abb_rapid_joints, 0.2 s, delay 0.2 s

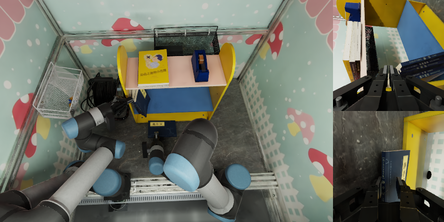R joints -123 -56 139 -208 -131 -47, 279 77 47, 78 0 -62, 62 1 78, 25. L joints -198 -115 152 -198 -120 96, 352 200 359, 62 -73 -27, -22 17 -96, 4. Camera -103 46 1075, 48 -3 -88, -4 -100 1
T_ROB_R: MoveAbsJ [-122.8,-55.9,139.2,-207.6,-130.9,-46.6], vmax, fine, tool0;
T_ROB_R: g_MoveTo 24.9;
T_ROB_L: MoveAbsJ [-198.1,-115.3,151.8,-198.0,-120.2,96.4], vmax, fine, tool0;
T_ROB_L: g_MoveTo 3.9;

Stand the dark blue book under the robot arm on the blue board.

T_ROB_R: MoveAbsJ [-123.1,-58.1,139.4,-205.9,-131.0,-46.9], vmax, fine, tool0;
T_ROB_R: g_MoveTo 0.0;
T_ROB_L: g_MoveTo 3.8;
